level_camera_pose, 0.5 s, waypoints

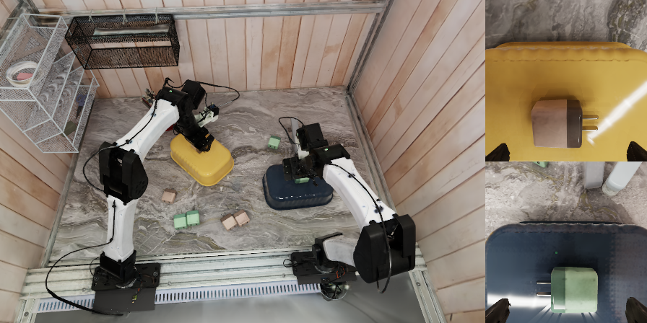R 183 818 469, -5 92 40, 99 0 14, 92. L -163 825 590, 12 98 14, 73 0 -69, 92. Camera 948, -1 85 52, 100 1 0
R546704367495592540599500514092 L459706397512598514573500431092

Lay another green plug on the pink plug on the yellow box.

R534702359486596523572494570093 L453714348517598504528499404093
